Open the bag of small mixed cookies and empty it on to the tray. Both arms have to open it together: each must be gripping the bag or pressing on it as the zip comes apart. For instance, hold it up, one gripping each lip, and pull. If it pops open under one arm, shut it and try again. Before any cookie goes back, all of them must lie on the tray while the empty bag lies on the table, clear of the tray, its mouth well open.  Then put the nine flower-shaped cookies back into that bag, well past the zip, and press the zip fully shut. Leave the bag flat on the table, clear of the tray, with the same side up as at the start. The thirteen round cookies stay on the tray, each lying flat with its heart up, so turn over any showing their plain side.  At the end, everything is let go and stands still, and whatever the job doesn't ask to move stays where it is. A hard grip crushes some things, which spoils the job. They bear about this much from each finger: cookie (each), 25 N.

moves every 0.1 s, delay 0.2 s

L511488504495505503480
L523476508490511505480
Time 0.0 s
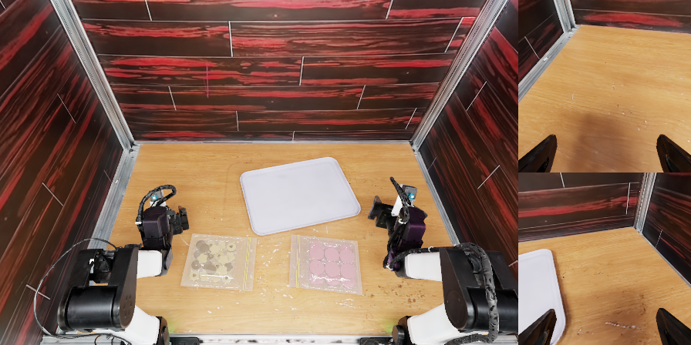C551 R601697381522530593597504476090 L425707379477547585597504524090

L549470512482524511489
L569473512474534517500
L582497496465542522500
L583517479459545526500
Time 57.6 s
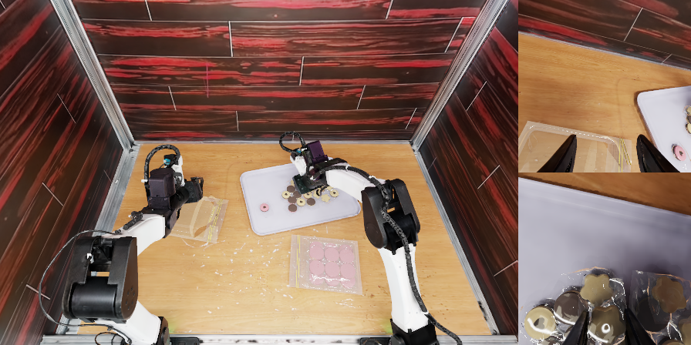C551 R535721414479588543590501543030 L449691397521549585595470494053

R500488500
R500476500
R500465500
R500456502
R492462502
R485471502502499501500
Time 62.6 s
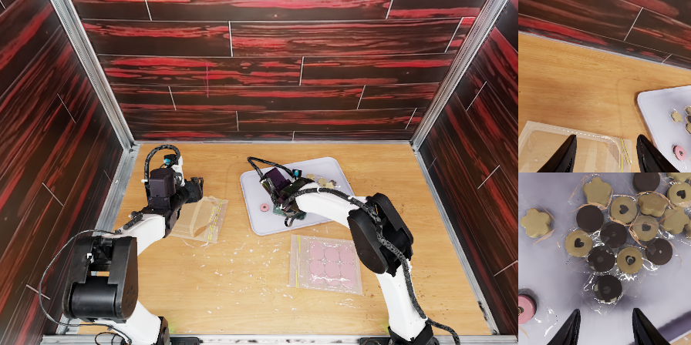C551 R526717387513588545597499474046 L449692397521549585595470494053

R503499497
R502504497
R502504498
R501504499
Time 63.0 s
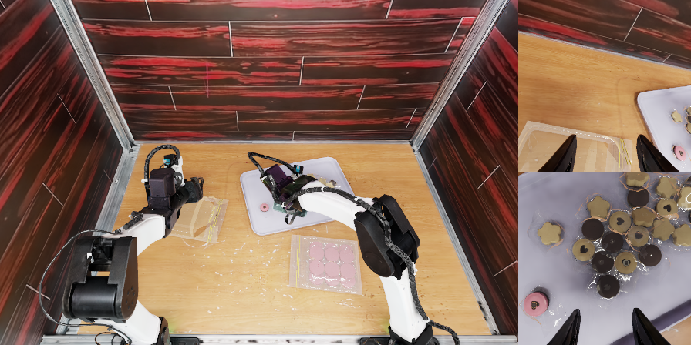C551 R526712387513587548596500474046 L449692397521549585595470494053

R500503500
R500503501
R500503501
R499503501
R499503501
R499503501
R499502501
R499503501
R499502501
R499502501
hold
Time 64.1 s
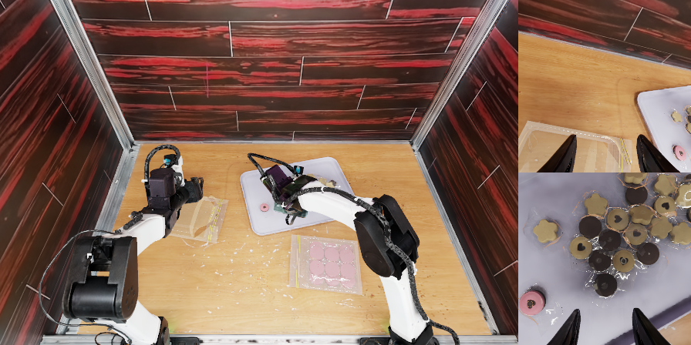C551 R526712387514587547596499474046 L449692397521549585595470494053

hold
hold
hold
hold
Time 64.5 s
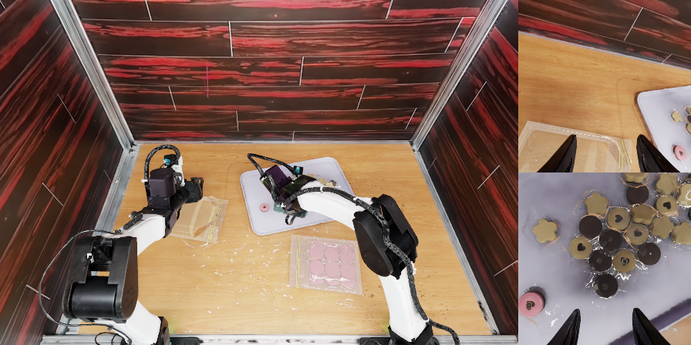C551 R526713387514587547596499474046 L449692397521549585595470494053

hold
R504507512
R507514524
R506519522
R506521515
R503519506
R500518502
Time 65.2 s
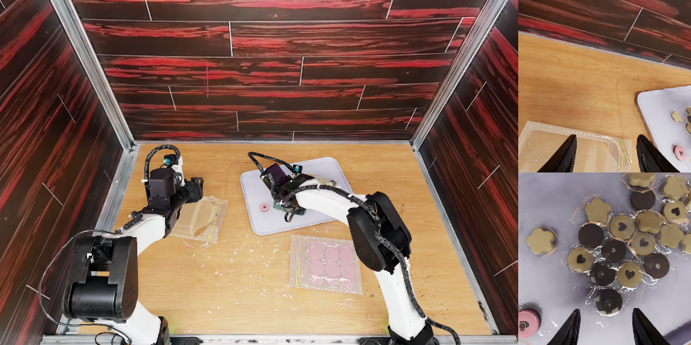C551 R527716391515587547596498473046 L449692397521549585595470494053

R501519500
R502519498
R501514498
R501510498
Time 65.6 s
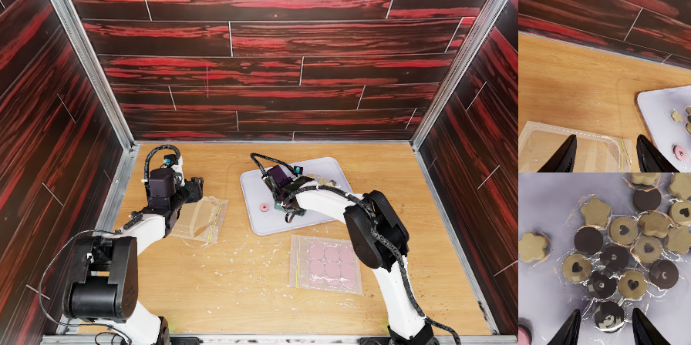C551 R527720393514587548596499472046 L449692397521549585595470494053

R501507498499498501495
R502508497498498500495
R503508496498498500494
R503507496498498500494
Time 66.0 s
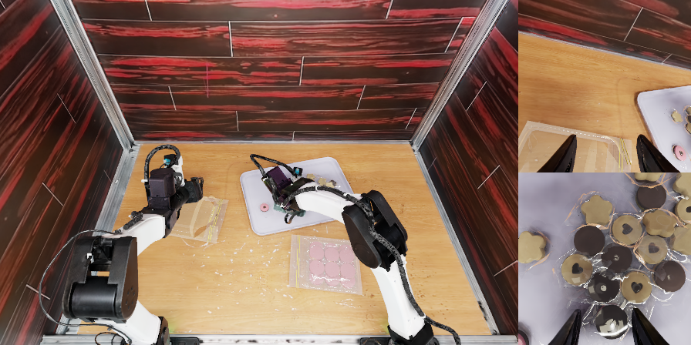C551 R527722393514586548596500472044 L449692397521549585595470494053

R502506496498498500494
R500502499499499500494
R501501499499499500494
R501501499499500500494
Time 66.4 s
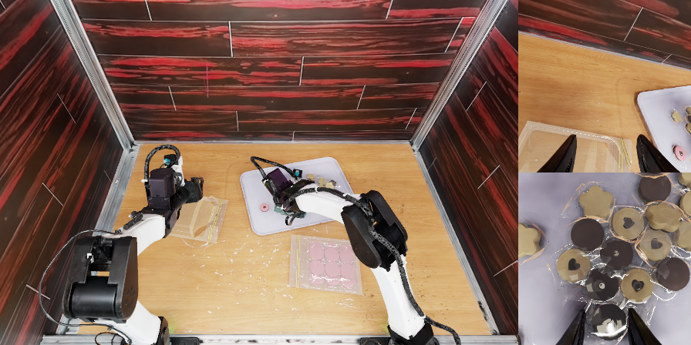C551 R527723393513587547597499474035 L449692397521549585595470494053

R502501499500500500494
R503501499500500500494
R503501499499500499495
R503501499499501499495
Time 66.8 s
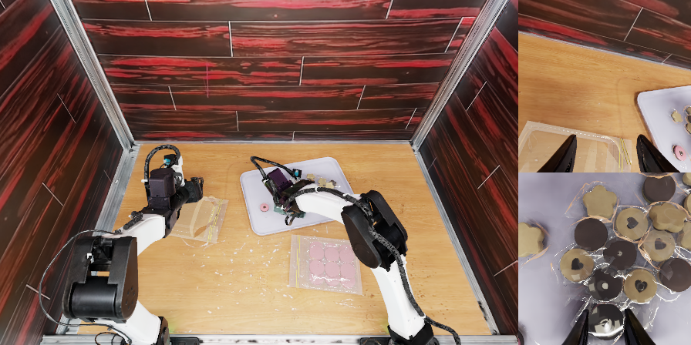C551 R527723393512587548597500475029 L449692397521549585595470494053

R503501499499501499507
R503501499
R502501499
R502501499
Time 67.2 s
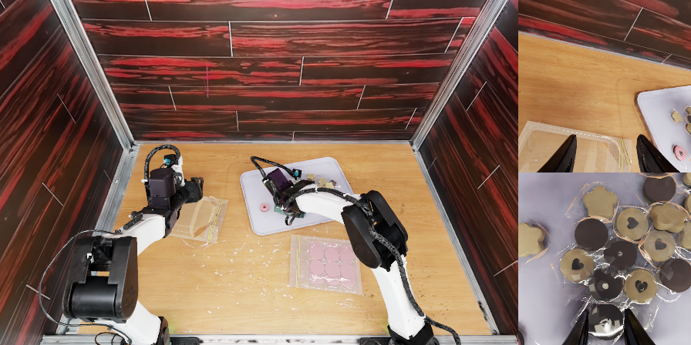C551 R527723393512587548597500475029 L449692397521549585595470494053

R502500499
hold
R501489500
R501478500
R501467500
R497457502
R491447508501503511500
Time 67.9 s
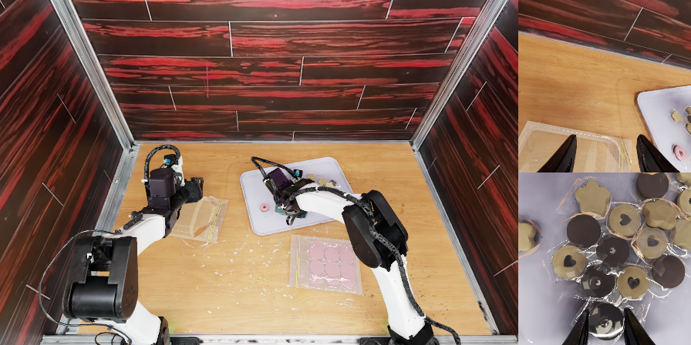C551 R528723392514588545597497475029 L449692397521549585595470494053

R486439513500506520500
R481436521494513538500
R477438525489518552500
R474450524483520561500 L512496510503501496500
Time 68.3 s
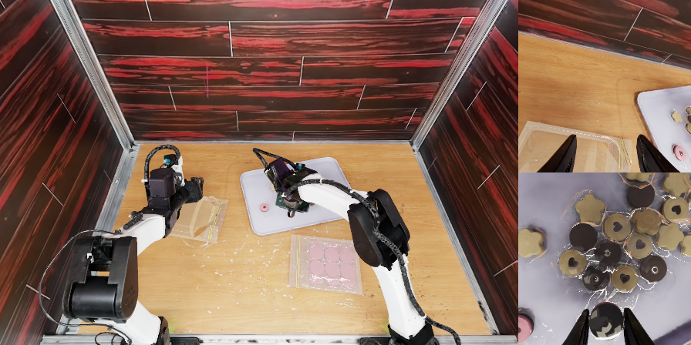C551 R528715393511592539596501471029 L449692397521549585595470494053

R472463521479519566500 L524492520506502493500
R472468517476515567500 L554483537512505484500
R472467518475511568500 L579474548518507476500
R480457521476507568500 L598468546521509468500
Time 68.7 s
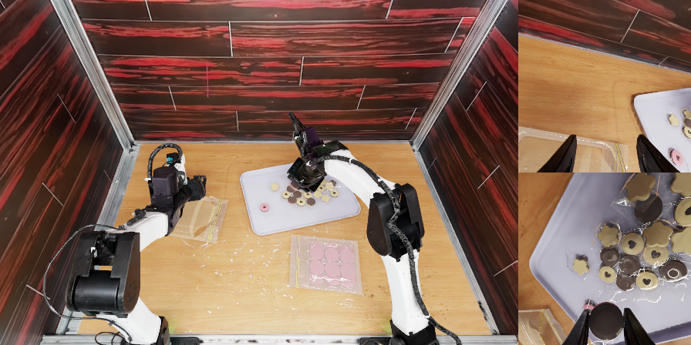C551 R529704402469591527573541445029 L453692400524547585594467492053

R489446521478505567500 L604464539522510464500
R500440517482500562500 L605463523520511459500
R507440512486496558500 L605462511519513457500
R505450506492493546500 L595467495516514458500
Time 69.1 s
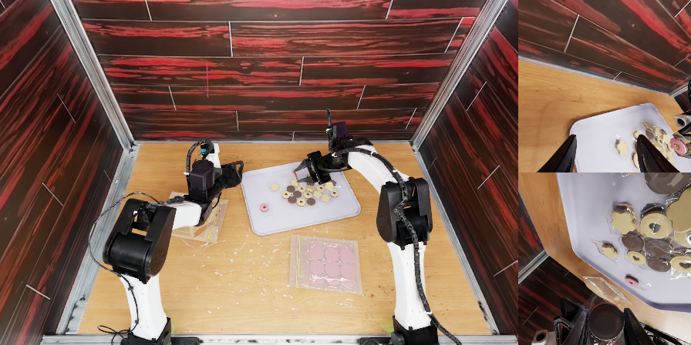C551 R530699408425564515530554421029 L485689413545525586580445475053

R502460501496492535500 L585471485513514460500
R495471497500492523500 L557475483509511468500
R491479495502493515500 L536478485507508475500
R490485495503494509500 L513481492505503484500
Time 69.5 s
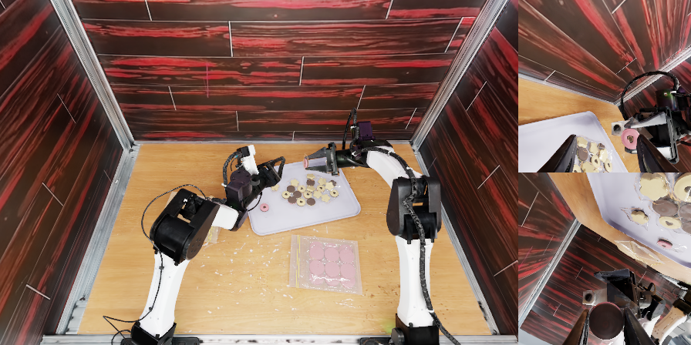C551 R536690412407533513507551414029 L515685413561498579553426458053

R491489497504495507500 L501486498504500490500
R491489498504495505500 L497492501502499494500
R492490498504495505500 L498498501501499497500
R492492498504496504500 L499502501
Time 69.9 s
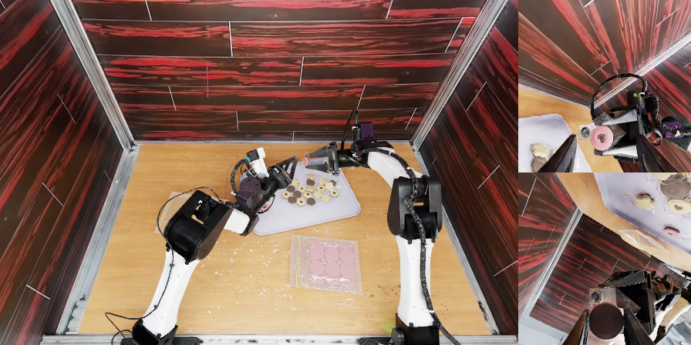C551 R536687412404525510504550413029 L525680408565481574534420450053

R493493499504497502500 L499504501
R494493500504498501500 L499504501
R497495500503499500500 L499502501
R500497501
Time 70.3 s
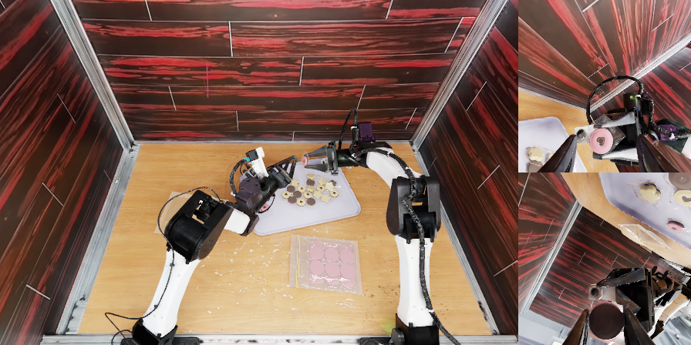C551 R535685411403521507505551414029 L525679409564479574532420450053

R502499501
R501499501
R501499501
R501499501
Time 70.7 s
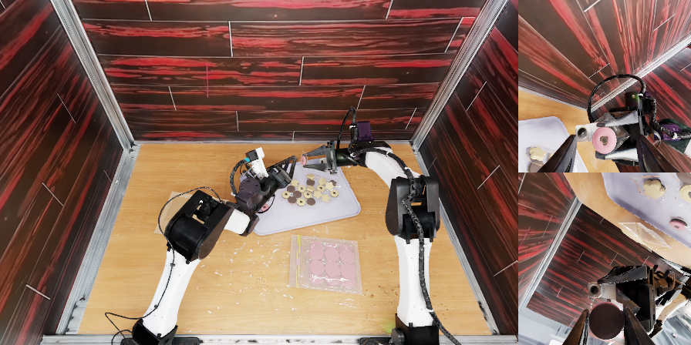C551 R534685411402521507505552415029 L525679409564480574532420450053

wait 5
L511504503
L521508506
L524510508
L526513505
L521512502497500502500
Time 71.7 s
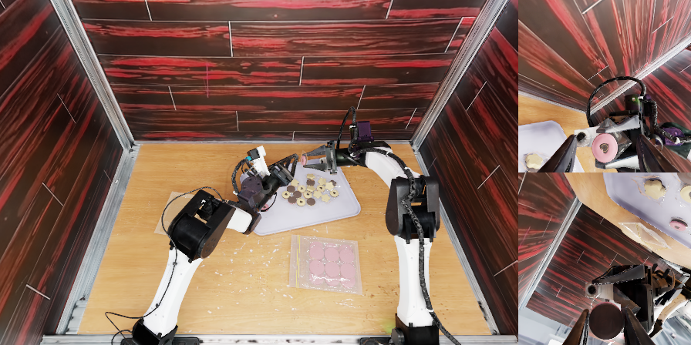C551 R534685411402521507505553415029 L527679411563477574532420449053

L516510503498499503500
L509509503498499503500
L506509502498499503500
L504509501498500503495
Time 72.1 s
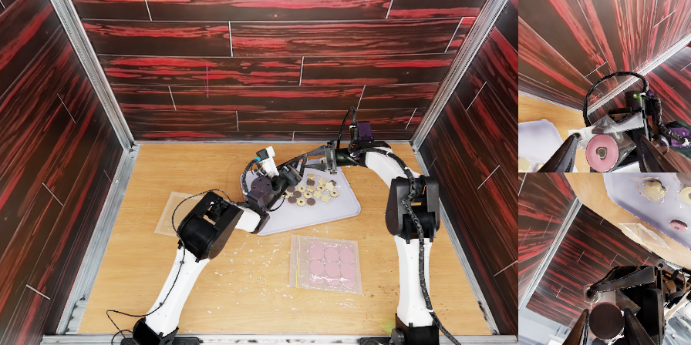C551 R534685411402521507505553415029 L533680412563477574531420449053

L504509500498500503495
L504508500498500503494
L504508499498500503494
L504507499499500502494
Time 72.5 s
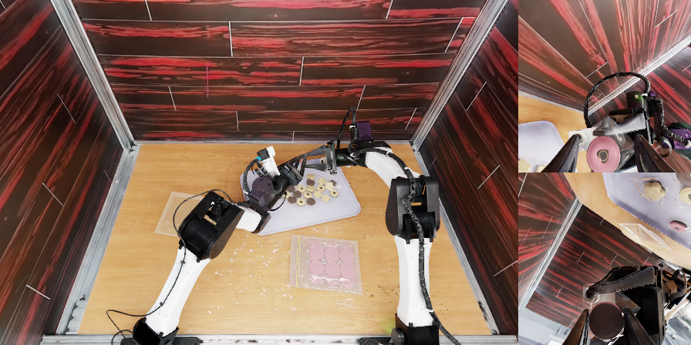C551 R534685411402521507505553415029 L534681412563477575531420449049

L503505499499500502494
L502503500500500501494
L500500500500500500494
L499498500500500500494
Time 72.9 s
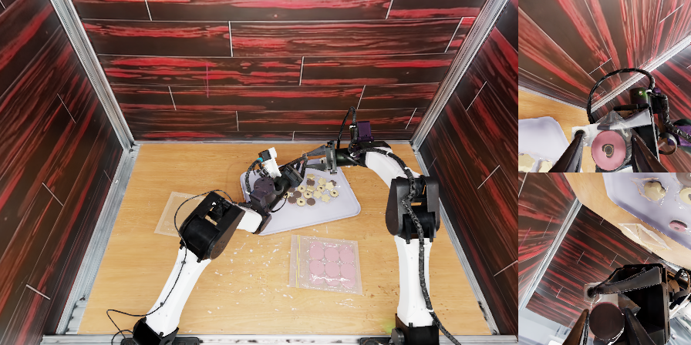C551 R534685411402521507505553415029 L535683412563479575533420450041

L499498500500500500494
L499498500500500500494
L499499500500500500494
R500498499 L498499501500500500494
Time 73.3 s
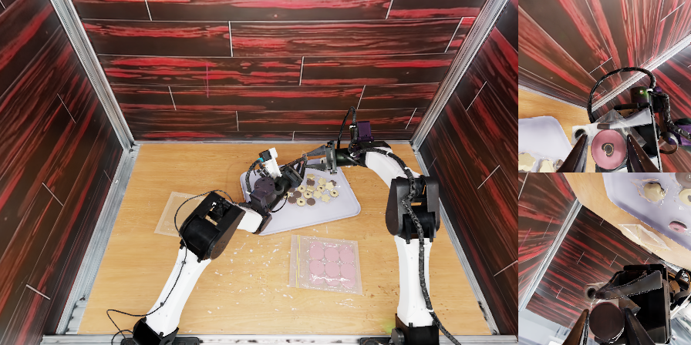C551 R534685411403522507505553415029 L535683412563480575533420450032

R500498499 L499499501500500500494
R500498499 L499499500500500500495
L499499500500500500495
L499499500500500500507
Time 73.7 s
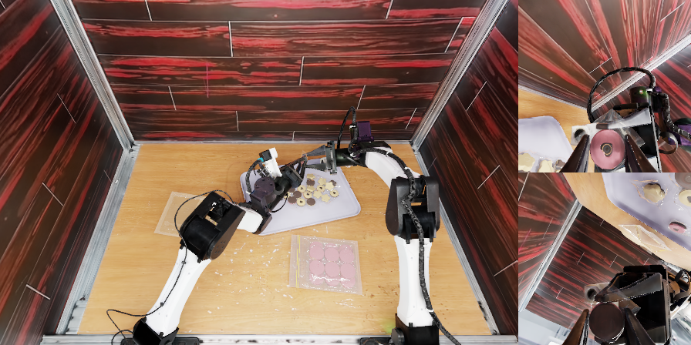C551 R534685411403522507505553415029 L535683412563480575533420450029

hold
hold
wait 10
R500499499500500501518
R500499499500500501518
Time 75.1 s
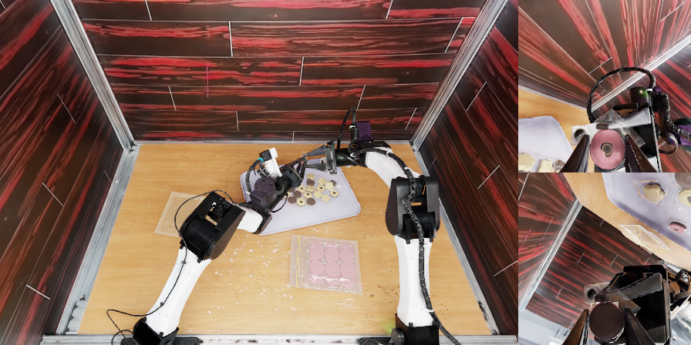C551 R534685411403522507505553415029 L535683412563480575533420450029

R500500500500500500511
R500502501 L500496500
R501504501 L500495500
R501504501 L500495500
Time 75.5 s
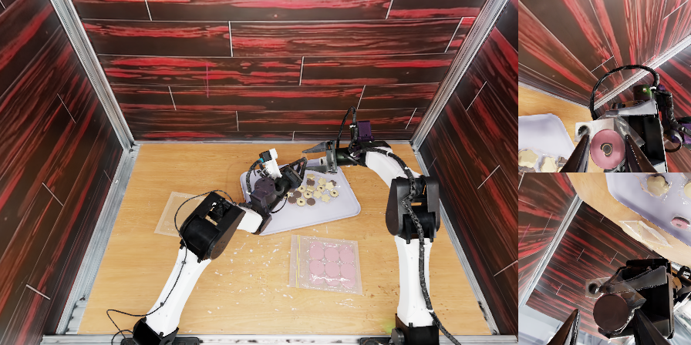C551 R534684411402519506505553416046 L535684412564481575534419451029

R506505503 L500495500
R512506504 L500495500
R524509507 L493493498
R535513511 L486493497
R526523509503500494500 L485502501499498507500
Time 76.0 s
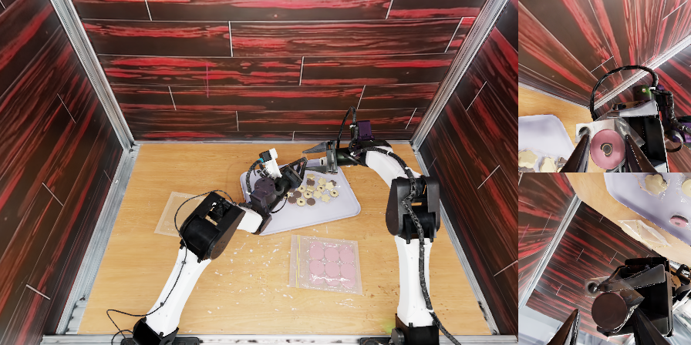C551 R534683411402520506506553416046 L535684412564481575533420451029

R511537501504499489500 L486507507499496513500
R491549492511496477500 L483522514496494529500
R480554493521494466500 L479539517493493543500
R480557494529491457500 L470554512489495554500
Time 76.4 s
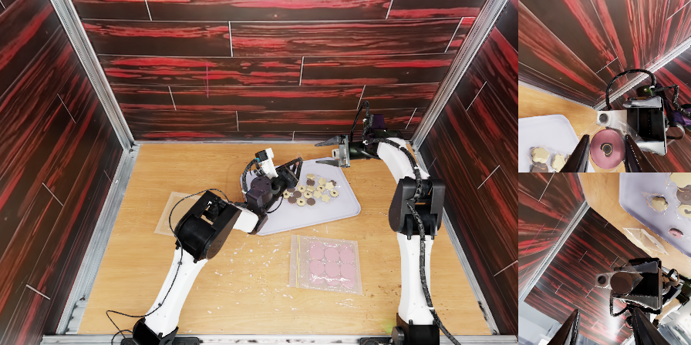C551 R543681415404524510507561421046 L531685412563486577540422453029

R486551496534489453500 L462563507487497560500
R498540502539487451500 L455568494484502563500
R507535506541485450500 L449570483482506564500
R514532509541483449500 L447563473481509559500
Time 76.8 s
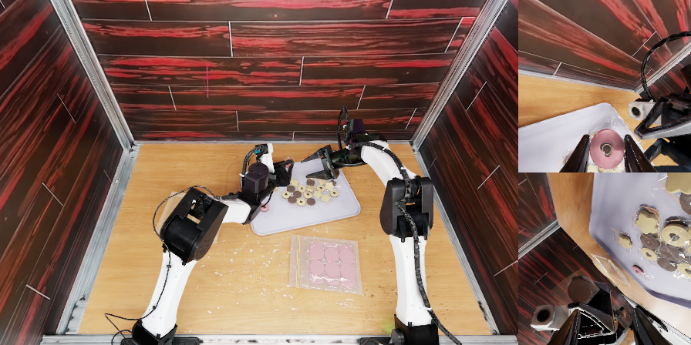C551 R535696411417555510538569439046 L523694417557519580574446460029

R518531510539482448500 L447555466480512554500
R522525510537481446500 L456546469483511542500
R525517511535481446500 L466539473486509531500
R526509513532482449500 L478535483491506519500
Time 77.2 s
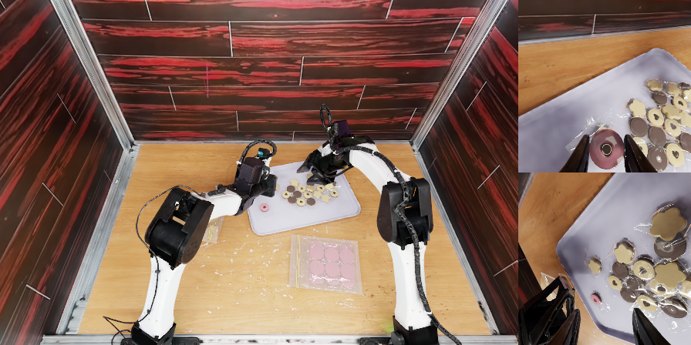C551 R536704409446581522576559473046 L509709411543558570589485458029

R527504513529484452500 L486532490494503512500
R525508513522488461500 L491528494497501507500
R522513512517492470500 L492529496497500505500
R516511512512496480500 L493527497497499503500
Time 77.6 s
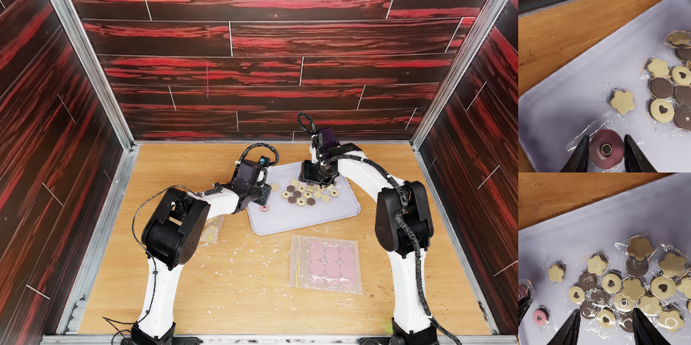C551 R540707409478590538597523503046 L504716406536570562588498452029

R512506510508499487500 L494524499497499503500
R506499510506500492500 L495521500498499502514
R503498508505500494500 L495519500498499502513
R502498506504500495500 L495519500497498502508
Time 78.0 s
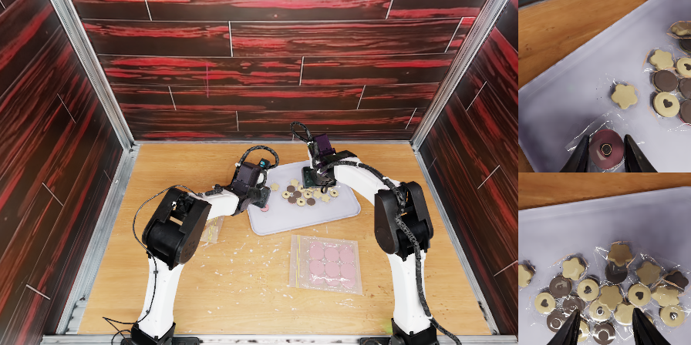C551 R544711410491589544599505510046 L503718405535570562587500451032

R501498506504500496500 L494520499497498502500
R501499505503500497500 L495518498497498502500
R501500504 L496511499
R501501502 L499493500
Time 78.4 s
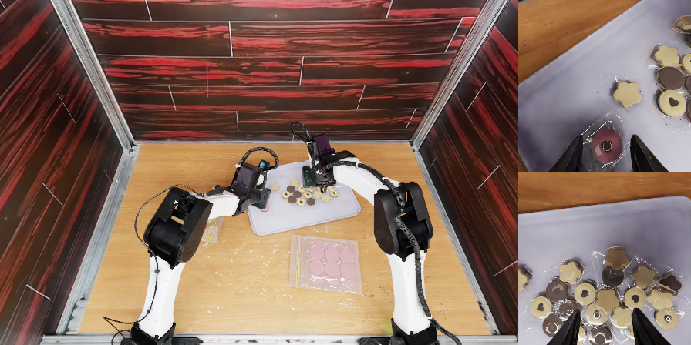C551 R544710411494588547599502510046 L503721405534572561587500451042

L500479501
L500469501
R500502500 L501459502
R499502500 L487444504502496496512
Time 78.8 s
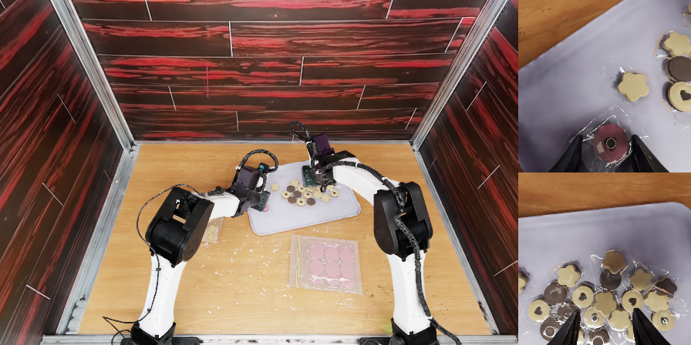C551 R545710412495587548599500510046 L502724405532573560588501452042

R499502500 L474431507505493492512
L443423505507485486507
L420424499508480482500
L409447487508478479500
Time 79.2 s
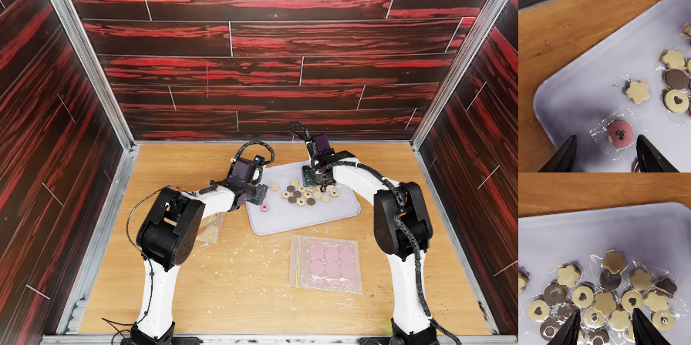C551 R545710412495587548599500510046 L496713406531572563590500457053

L412463483511478477500
L428473478512482478500
R500502499 L442471478514485479500
R500503499 L465463486515490483500
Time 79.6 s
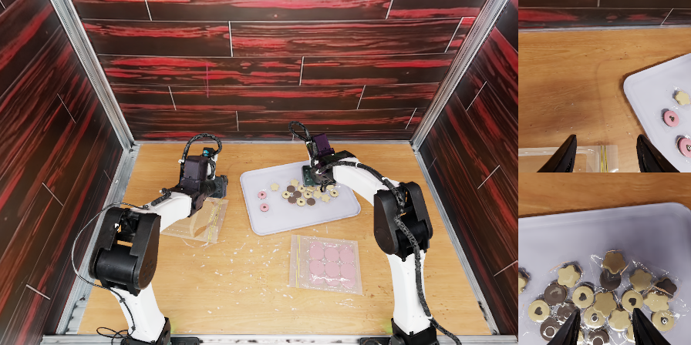C551 R545710412495587548599500510046 L463701402522564574598487483053

R500502499 L481459493515494487500
R500503499 L496464500512499491500
R500503499 L504474501508502494500
R500503499 L507482500506503496500
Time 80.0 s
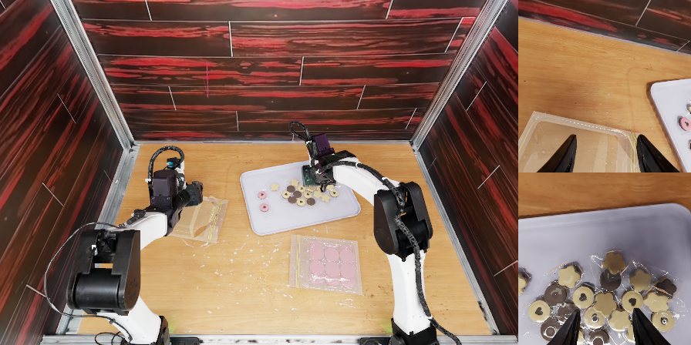C551 R545710412495587548599500510046 L447697397517555582597475497053

R500502499 L506485500505502497500
R500502499 L505485499504502497500
R500502499 L505484500504502497500
R500502499 L505486500504502498500
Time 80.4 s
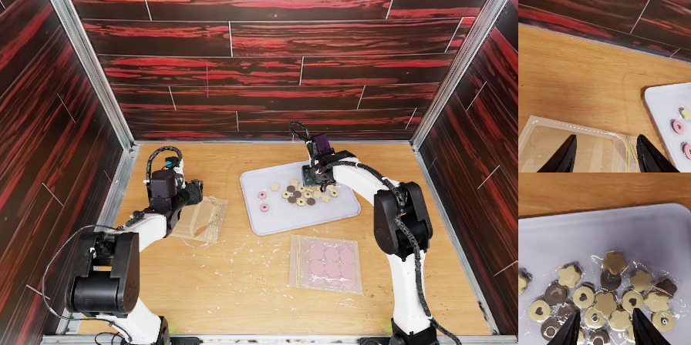C551 R545710412495587548599500510046 L448696397519552583596472496053

R500502499 L503490500503501499500
R500502499 L502496500
R500502499
R500502499
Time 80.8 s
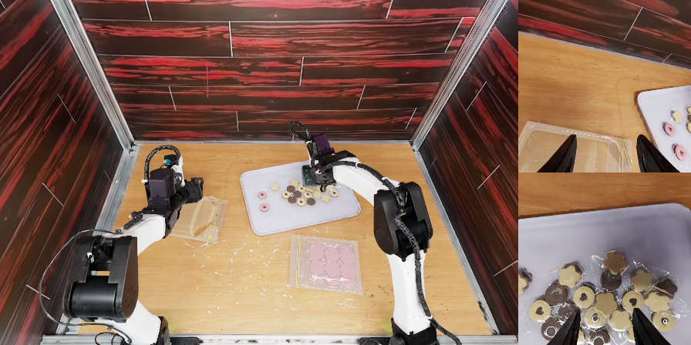C551 R545710412495587548599500510046 L449692397521549585595471494053

R501502499
R500502499
R486489496499501505495 L499499497501505505521
R471477493499501510495 L497497494503510510521
R439472484496503521495 L496493487508522521512
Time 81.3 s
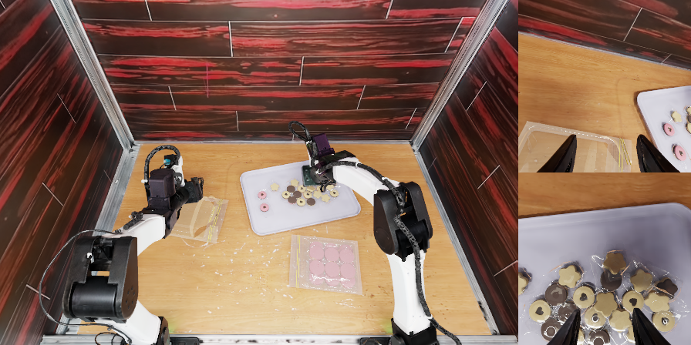C551 R545710412495587548599500510045 L449692397521549585595470493058

R414470476494504531500 L493490481511531529500
R400480463488505537500 L494489475516538536500
R397489454483505539500 L499489471519542539500
R401491448479506538500 L503490467522543540500
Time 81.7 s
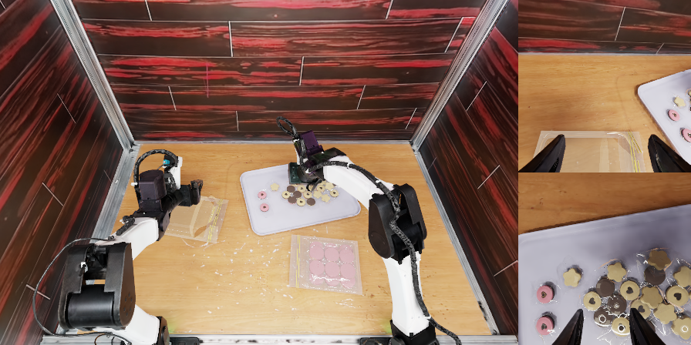C551 R526704407479586546598519510040 L446688394528545585596488475074

R403492446476506538500 L506490465525544540500
R415499446475505533500 L507488464529543539500
R425505446474504529500 L507488462532542539500
R448505459478503521500 L508487460535540537500
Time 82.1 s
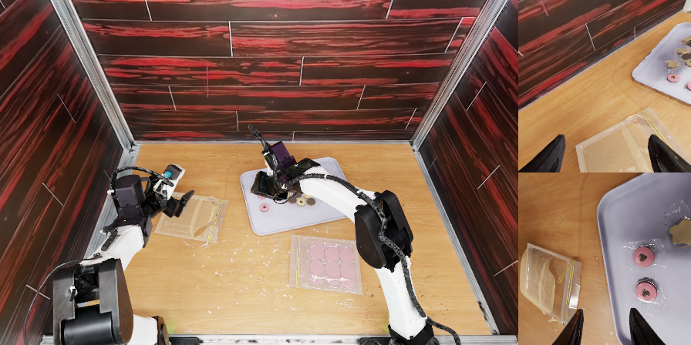C551 R494702391450581531585552501040 L443682385543538582577532445074

R464500471483503516500 L509486458538539536500
R481495488490503511500 L510486460537535532500
R492494497495503507500 L510487462536532528500
R497496500497502504500 L510492469528525521500
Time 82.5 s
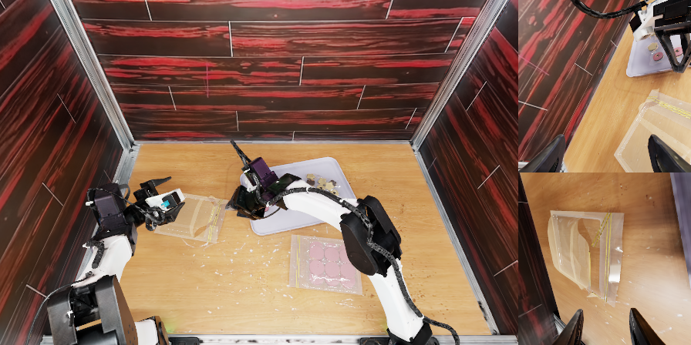C551 R477704377435575515574567487040 L441676375558528577536575445074

R499498500499501503500 L509496476520519514500
L509501484511513507500
L507504489504508503500
R500498501 L504506493500505500500
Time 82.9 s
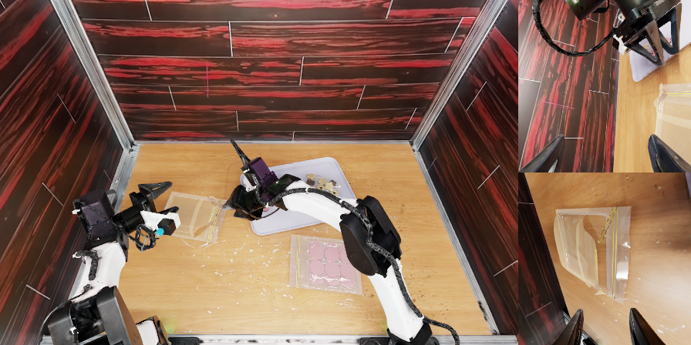C551 R475703376433573514571569484040 L442671368568520570507594467074

R500496502 L503506494498503498500
R500496502 L502506495496502498500
R501497501 L502506496496501497500
R501497501 L501505497496501498500
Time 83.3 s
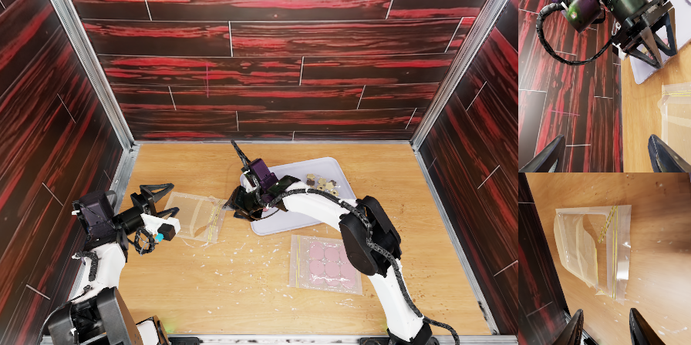C551 R475704376432572514570570484040 L443671367571519568502596471074

R501497500 L501503498497501498500
R501497500 L500503499
R500497500
R501497500
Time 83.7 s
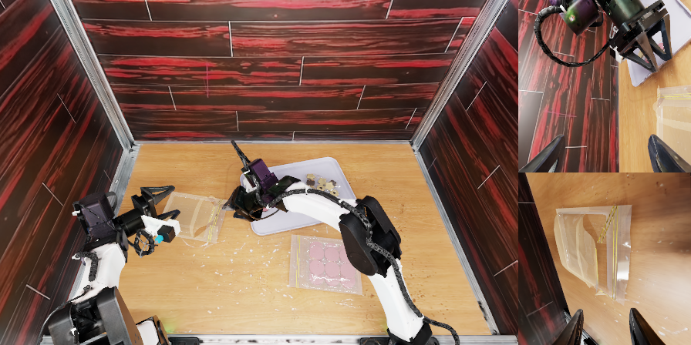C551 R475704376432572514570570484040 L444672366572519567503595469074

R500496500
R500496500
R500496500
R500496500 L500498501
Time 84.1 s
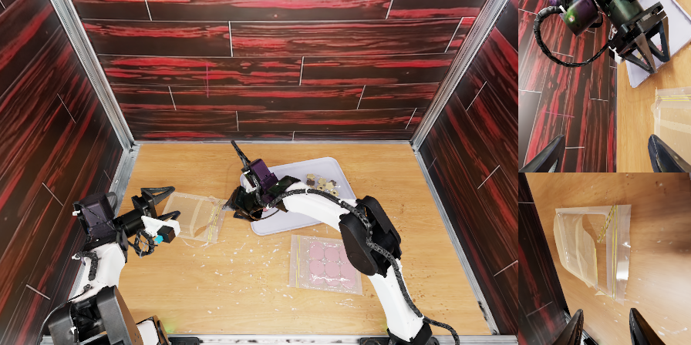C551 R475704376432572514570570484040 L444673366572520566504594467074

R500496501 L500498501
R500496500 L500498501
R500497500 L500498501
R486504507500499500500 L500498501
R473510514500498500500 L499498501
R466519516 L499498501
R468540508498498498500
